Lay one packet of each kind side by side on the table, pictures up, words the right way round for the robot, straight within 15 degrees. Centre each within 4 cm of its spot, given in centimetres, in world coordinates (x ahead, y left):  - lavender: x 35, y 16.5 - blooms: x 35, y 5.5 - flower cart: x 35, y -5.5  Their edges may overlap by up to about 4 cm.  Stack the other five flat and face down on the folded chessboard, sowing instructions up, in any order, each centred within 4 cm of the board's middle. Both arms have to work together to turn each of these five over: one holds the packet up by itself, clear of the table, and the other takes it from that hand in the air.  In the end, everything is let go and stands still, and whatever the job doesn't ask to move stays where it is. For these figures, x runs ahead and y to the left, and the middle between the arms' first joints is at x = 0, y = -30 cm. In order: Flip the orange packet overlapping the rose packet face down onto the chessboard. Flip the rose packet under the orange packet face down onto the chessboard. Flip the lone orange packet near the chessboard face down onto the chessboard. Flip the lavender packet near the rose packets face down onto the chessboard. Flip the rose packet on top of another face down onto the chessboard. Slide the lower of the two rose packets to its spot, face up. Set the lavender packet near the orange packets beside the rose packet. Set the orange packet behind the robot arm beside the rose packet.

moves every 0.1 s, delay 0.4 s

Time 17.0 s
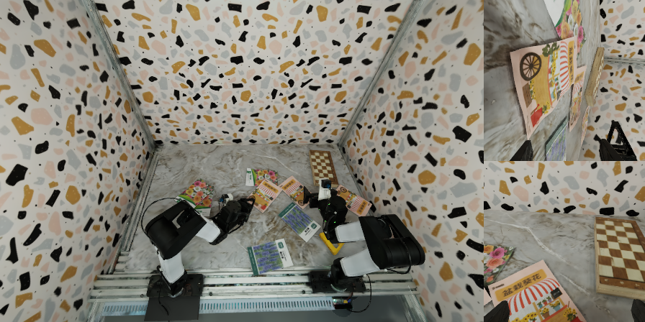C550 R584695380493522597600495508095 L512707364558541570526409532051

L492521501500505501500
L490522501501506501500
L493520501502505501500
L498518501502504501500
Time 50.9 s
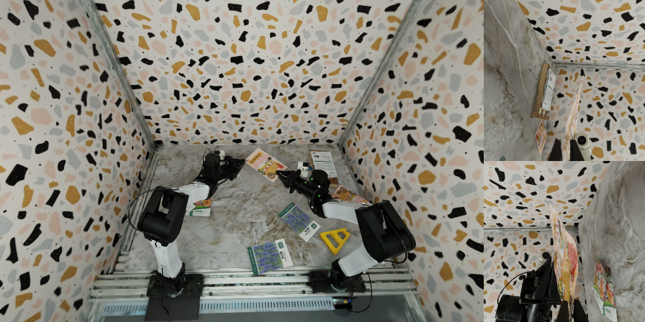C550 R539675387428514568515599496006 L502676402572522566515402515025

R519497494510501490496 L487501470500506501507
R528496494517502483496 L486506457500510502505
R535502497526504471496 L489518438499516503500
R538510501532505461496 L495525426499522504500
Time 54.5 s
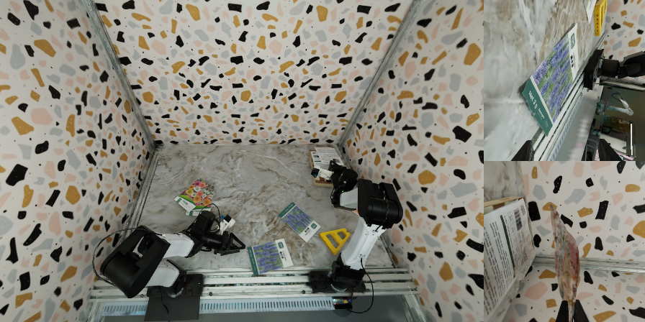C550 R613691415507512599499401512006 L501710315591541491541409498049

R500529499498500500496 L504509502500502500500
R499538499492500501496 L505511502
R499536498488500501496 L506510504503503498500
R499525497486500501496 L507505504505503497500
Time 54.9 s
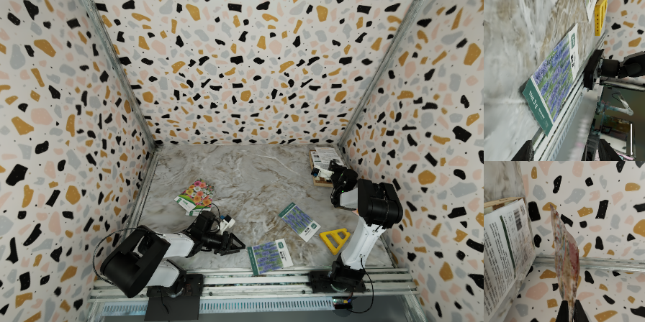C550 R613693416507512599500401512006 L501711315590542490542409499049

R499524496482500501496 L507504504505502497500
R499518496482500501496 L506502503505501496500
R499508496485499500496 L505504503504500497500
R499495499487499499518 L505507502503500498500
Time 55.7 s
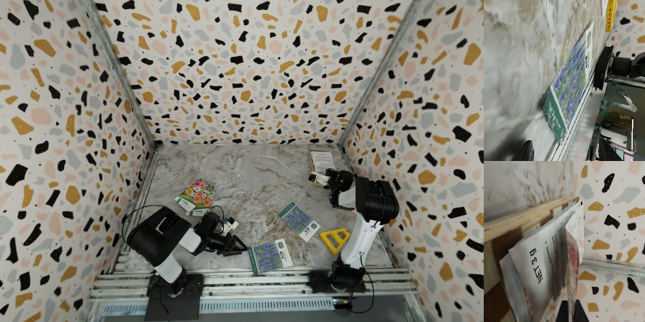C550 R613708414507535594504406534009 L504718316590542486542409497049

R493487453493499499514 L516508499499495503500
R495492463494499498508 L518507500498495504500
R496497479496498498500 L518507503498493504500
R497503491496498498500 L511506505498493504500
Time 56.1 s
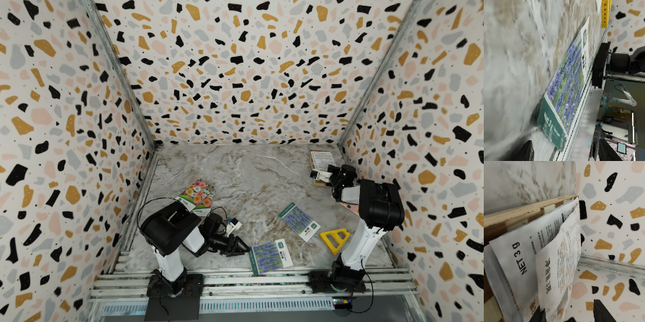C550 R613702412507541591505409541043 L508718314591538484537407493049

R497507492496498499500 L505506506498493504500
R496499489496499500500 L500503506498493504477
R495492486497499501500 L499500506499494504477
R487480475500502509507 L498497505499495503469
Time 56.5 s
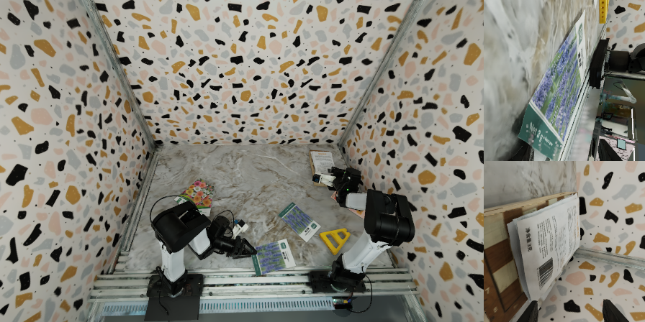C550 R613699404508543590504410542051 L515718313591538482537407492049

R480471466503506518507 L499494505500496502480
R465473449505511534514 L499494504500496501485
R455478439507515546511 L498497504500496501500
R447488432507518556510 L498493503500497501500
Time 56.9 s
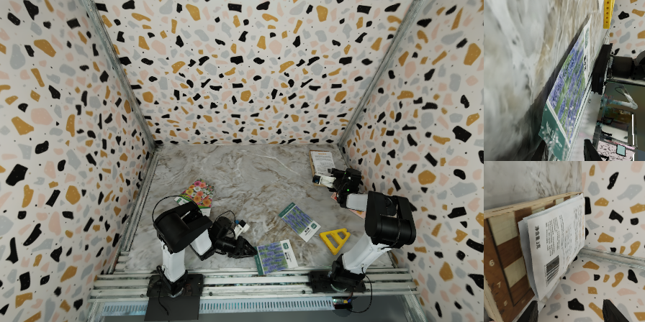C550 R611695400508544590508410543056 L515719313590540485540408495010

R447493431507520563505 L498488503500497501500
R450496440505521565500 L497475508500494501500
R453498447503521566500 L495467513499490500500
R455501460500521566500 L490461528498481500500
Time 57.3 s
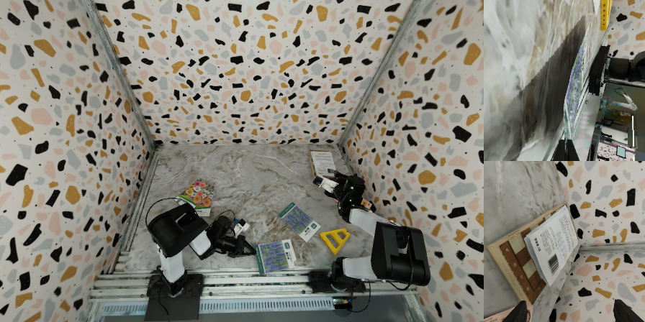C550 R599687383502537593541415533070 L515717314590540486540408495001

R457504468498521565500 L485461539496473500500
R458503477497522566500 L479464555495463499500
R458501482497523566500 L476466564495457497500
R457494485498524569500 L473467571495452496500
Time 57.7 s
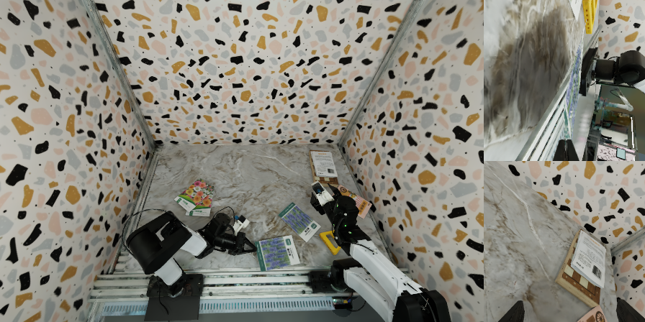C550 R578680365491527596587455520072 L515705316593536491536407493001

R454483488501525573500 L472464576497450494500
R449468491503525579500 L471459579500448493500
R445461492504524583500 L469457581502447492500
R443463494503521584500 L471460582503449493500
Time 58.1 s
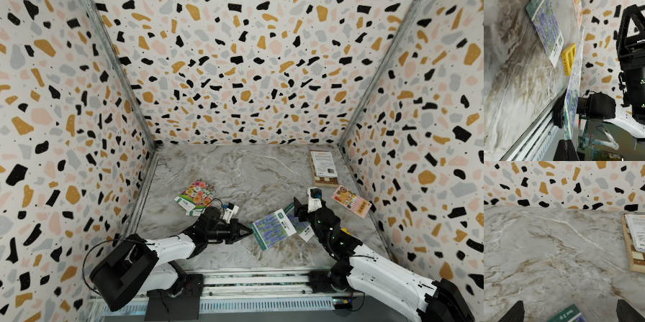C550 R556684356485530594598520509072 L508692334590532529531405508001

R443466495502518583500 L473464582503451493500
R447472511501515571500 L482476577503460495500
R450475525501511560500 L489482569504468495500
R460480541501508543500 L495486552504478495500
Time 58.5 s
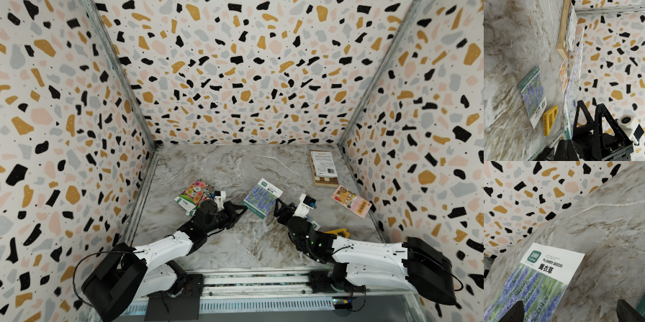C550 R535680352483522596562578493072 L503680357570527566520404518000

R467485549502505529500 L497487540505485495500
R476489542502501517500 L495486524505490495500
R479491531501498509500 L494486515505493495500
R485492515501497505500 L492487510504494496500
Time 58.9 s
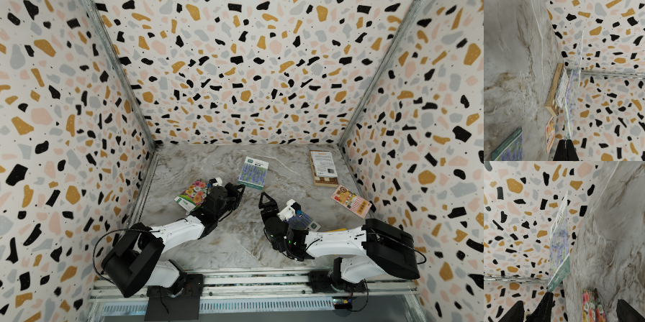C550 R520677358485515598516598488072 L502679374552528581516404523000

R489493506501497503500 L492487509504494496500
R492496501501497501500 L492488509504494496500
R494498500 L492488509504494496500
R494498500 L493490507503495497500
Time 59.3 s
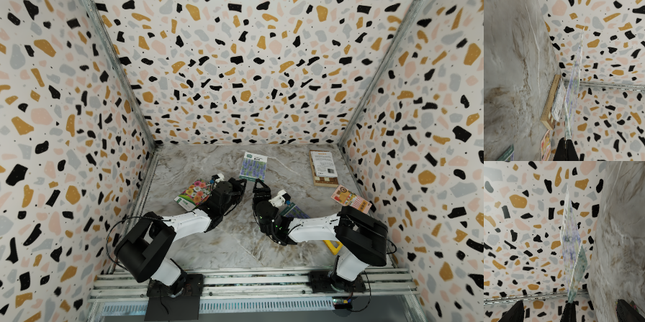C550 R515675370487512598502599488072 L503678378549526583514403522000

R495499500 L496493505502497498500
R496499500 L498497502
R497498500
R498498500
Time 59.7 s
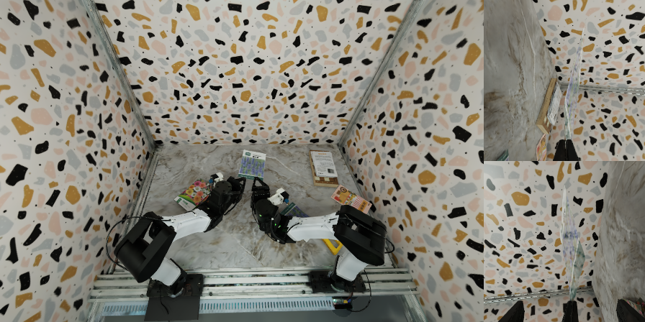C550 R514675370485511598500599489072 L502676379547523585511403520000

hold
hold
hold
hold
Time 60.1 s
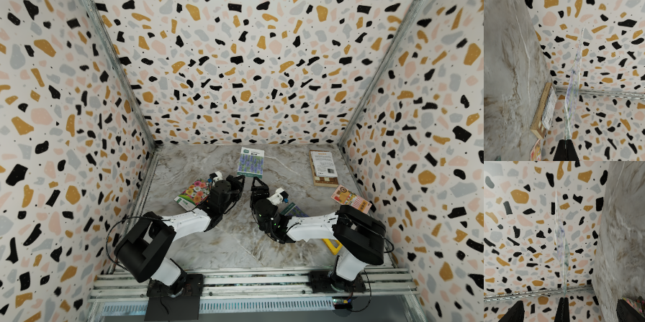C550 R513675370484511598500599489072 L501675380546521586510402519000

hold
hold
L500502499
hold
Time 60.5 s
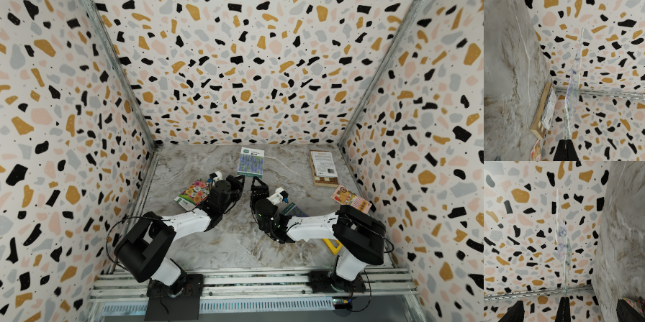C550 R513674370484511598501599489072 L501675380546521586510402519000

R497501509499500501500
R493503518498500501500
R491505528498500501488
R493507535497500501488
R495509531497500500474
R495507525498499500480
R496506514498498500468
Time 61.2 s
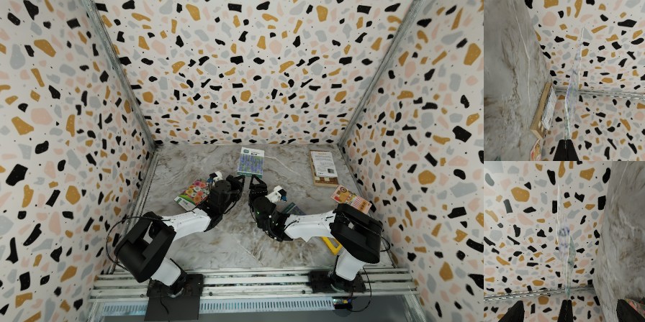C550 R511674375484511598500599489067 L501675380546521586510402519000

R497505506499498500477
R498503502499499500470
R499503502499499500481
R500505502499500499495
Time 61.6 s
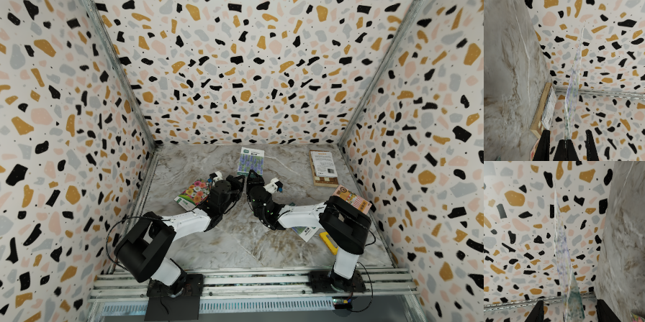C550 R509676384485512598500599488031 L501675380546521586510402519000

R500505502499500499495
R501505502499500499495 L501499500501500500520
R501505501 L501499499500500500520
R502504500 L499498497500500500534
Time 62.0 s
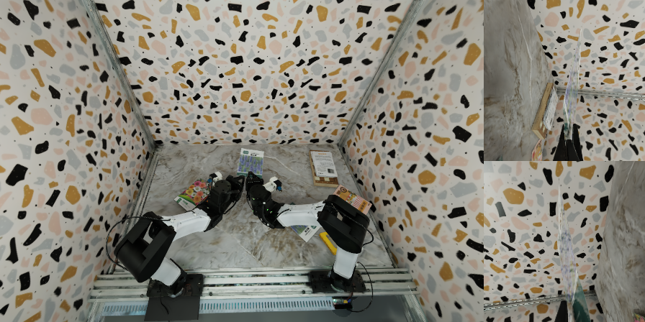C550 R509676385484512598499599488007 L501676380545522586510403520000

R502503500 L497498495500500500521
R505501497499500497495 L492498491500500501515
R508499493500500494495 L487498487500501501505
R520499493501501482495 L472503486498502504507
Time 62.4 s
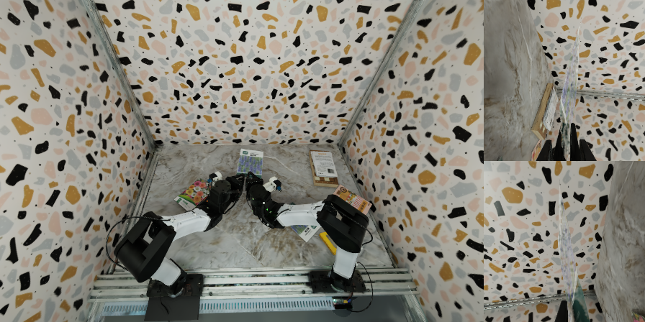C550 R508676385484512598500599487007 L501676380545522586510402520030

R532497493503501472495 L460511487496502508505
R549497499505502456495 L442525491492504512500
R560497507507503444495 L433536493489507515500
R565500513507502433495 L428546491487511515500
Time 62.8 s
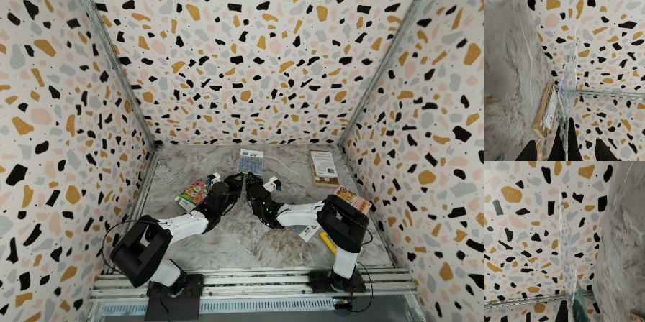C550 R509677384484513598505599487007 L497675377545522586510402519047

R564501514505500428495 L431551486485515513500
R561500514503499426495 L436552478486518508500
R560498514502498425495 L441549472488520504500
R559498514500497424495 L444550467490521499500
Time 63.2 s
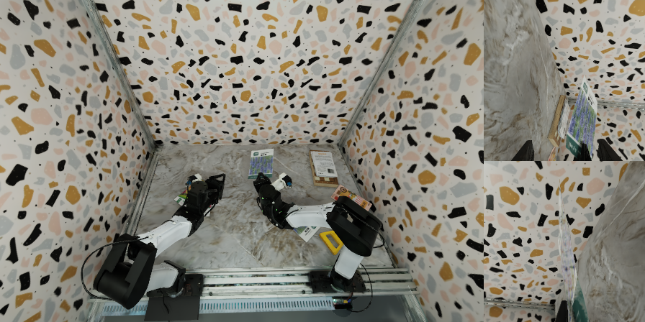C550 R529679388496515599559580490007 L467683378538534586521406528049

R559498514498497424495 L447549464493520495500
R557497514496496424495 L455540465498518492500
R556496515494496425495 L461528471504517492500
R555497515492496425495 L476513480508515493500
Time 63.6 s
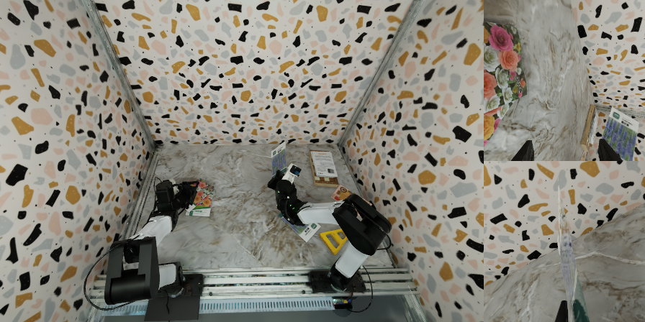C550 R550683395508516598598518489007 L439699373540548578527412539049

R555501515489496425495 L487506485508512494500
R555506515486496425495 L501499489506510495500
R555509515483497425495 L508496493504507495500
R558508517483498434495 L509494496503505496500
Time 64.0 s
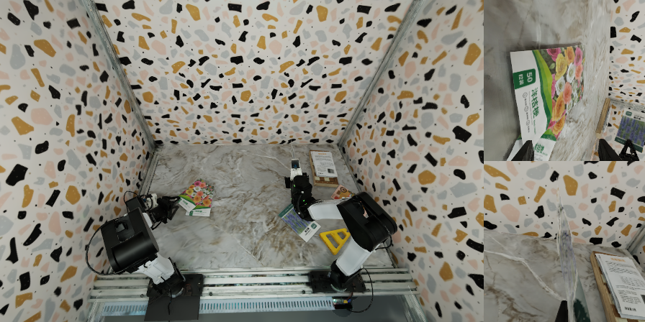C550 R568683400518514597589455490007 L423711365548547574524412541049

R560504521485500443495 L507495497501503496500
R559499523491501460495 L506496497500503495500
R555495523495502472495 L506496497500502495500
R539494517499501484495 L504497498500502496500
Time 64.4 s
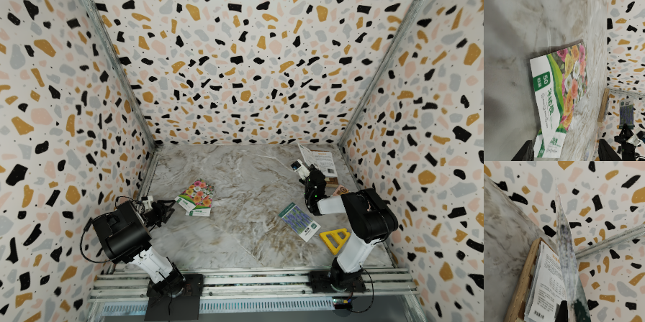C550 R593690407530516594530405507007 L422711363553543573527410534049

R526493513502501492495 L502498499500501497500
R510493508503499496495
R501492505504498499495
R498492503504498500495
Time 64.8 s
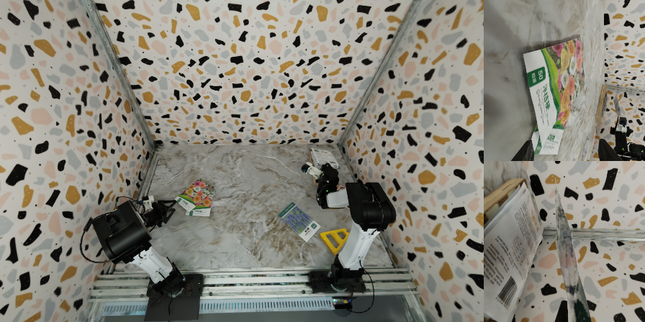C550 R612692413540515591502401516007 L424711363556541572525409533049

R498491502504499501495
R498491502504499501495
R498492502504499501495
R499492501504499501495
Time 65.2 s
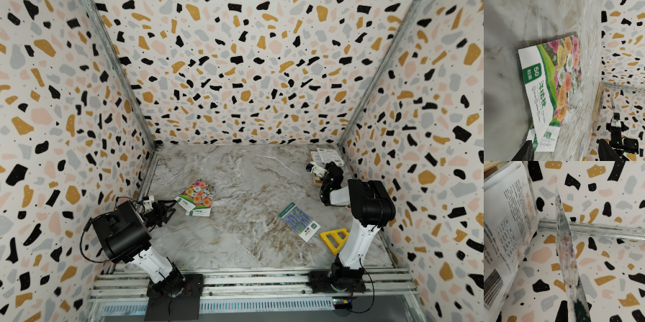C550 R614692414539515591499401517007 L424710363557540572524409533049

R499494501503500501495
R500496500
R500498500
hold
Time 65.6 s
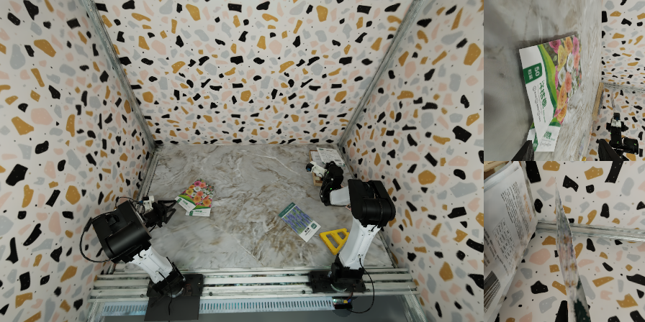C550 R613691415539513591499401515006 L424710363557541572524409533049

hold
hold
hold
R499513498500499501495 L499510503
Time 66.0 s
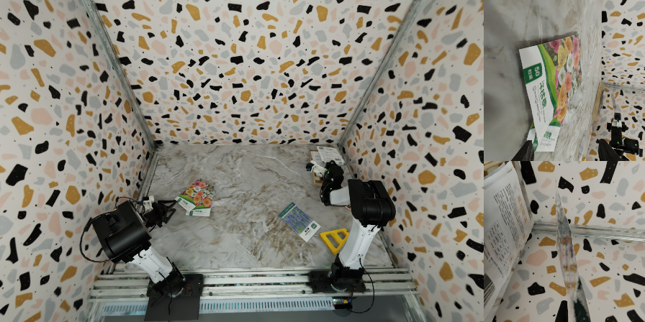C550 R613690415538512591499401514006 L424710363557541572524409533049

R497527497498497501495 L498519505500502500500
R497538497493497501495 L500523506
R497545495487497502495 L502520506
R498539493483498502495 L503514506503501503500
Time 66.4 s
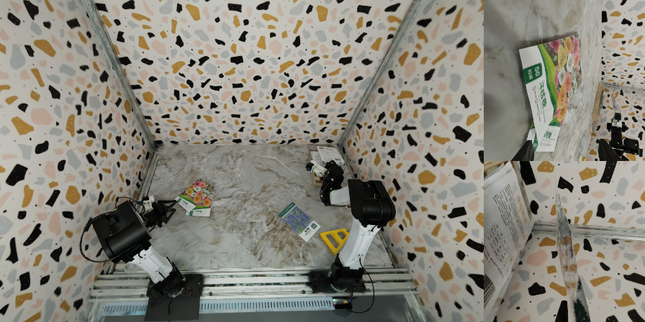C550 R613691415538511592500401512006 L424712363557541571523409533049

R498536492479499502495 L504513506503501503500
R499531491479499502495 L508512506
R499520492482499502495 L510511506
R500504496485499502517 L515510509
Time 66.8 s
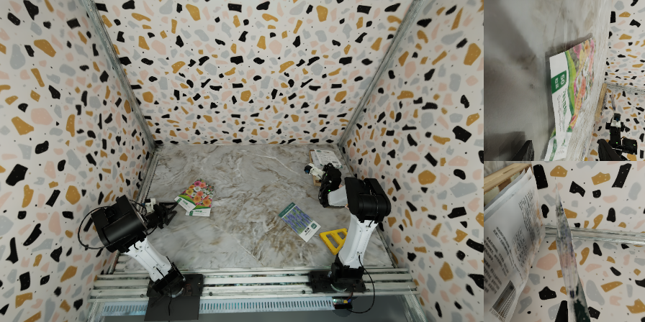C550 R612698415536517592501402518006 L423718364557541571523409533049

R500495499486500501517 L518510511496499500500
R496494490487500501528 L518510513495498500500
R492497479487500501515 L516510513494497500500
R487497463489500501522 L510509509494496500500
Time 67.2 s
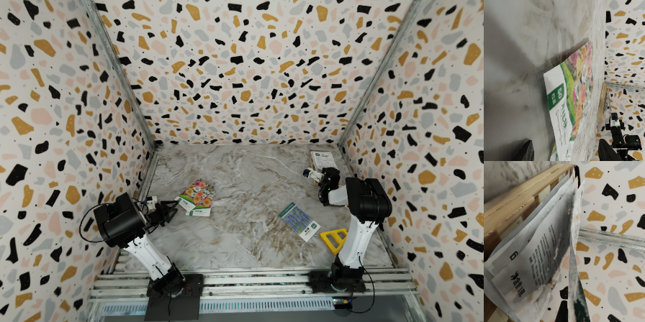C550 R612704414536533587502406535015 L425719368559537572525407528049

R482496453490499501514 L506509504494496500500
R483496458492499501508 L503506500495496500477
R489493471494500502500 L502503498495497500477
R485490478499499510500 L503500497496498500469
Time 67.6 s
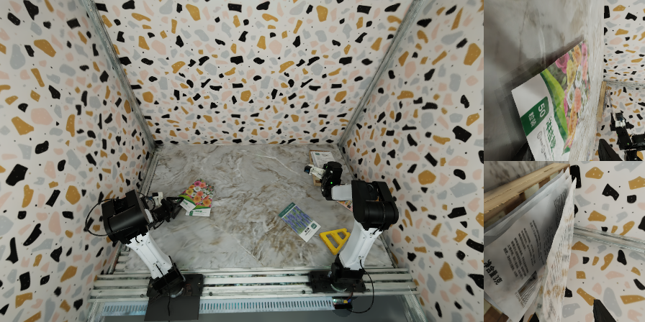C550 R611698412535538586503408539043 L429719373560538571526407528049

R477490477502497519500 L503498497497498501480
R460490474507493535508 L503496497498498501485
R447491474511489548508 L503495498
R437498474508485561509 L503489497
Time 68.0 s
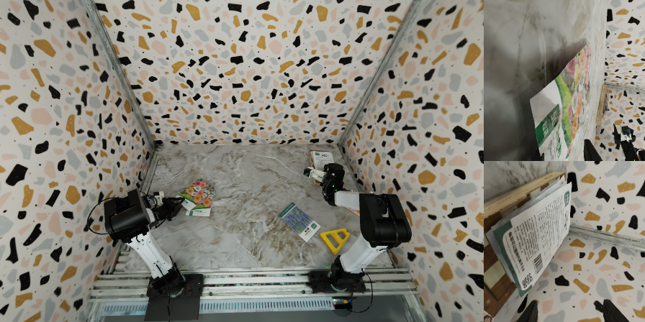C550 R606690403532539587507408538051 L429719373559539571524408531010

R431501476505482569506 L504484497
R428499478498481574508 L512470497499503500497
R426496477493479577505 L520461496499506499497
R425493476484478576506 L537453495500513497497
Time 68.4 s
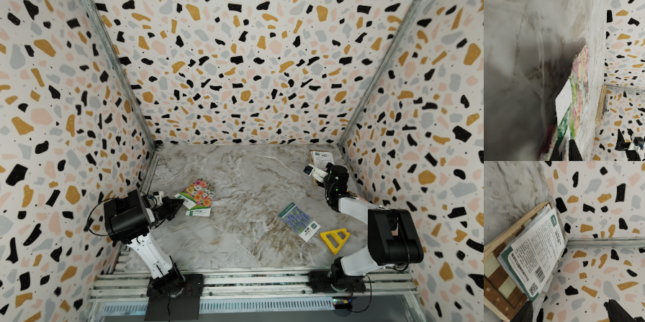C550 R596685397512536593538412529061 L429718373558539571524408531005

R426492473478476575500 L550447494502519496497
R426491471469475572500 L565448490502525493497
R428491471462474569500 L571451487502528492497
R430494471454473563500 L574452485502529490497
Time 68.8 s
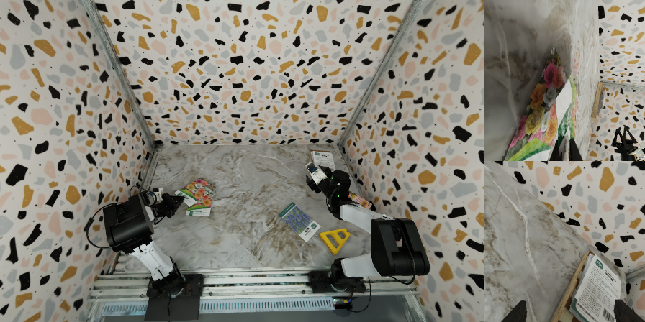C550 R575682392467531589584467542071 L435705374563538568527408527004

R432490473449472558500 L573451485502530490497
R434487472444471551500 L566453486502527490497
R437487471440470545500 L559455488502524491497
R444490471440471536500 L543466489500518493497
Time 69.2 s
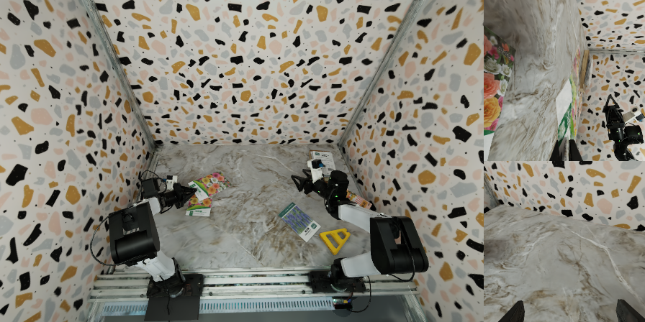C550 R555680386431523568571540558072 L458690373583531547527405516004

R451493472442472528500 L531475490498513494497
R464495475453477519500 L516487493497507496497
R475497479464482513500 L508496494496504497497
R486500484477489507500 L505499496497502498497
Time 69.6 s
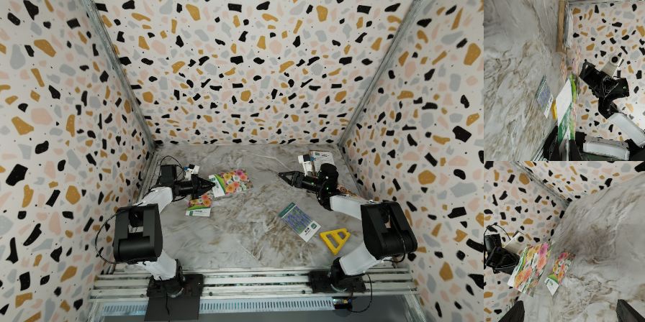C550 R537675381408516536528589534072 L476677372594523526523403505004

R492501489487493503500 L504498497498502499497
R495502493493495501500 L504497497
R497502495496496501500 L504497497
R497504495497497500500 L504498498
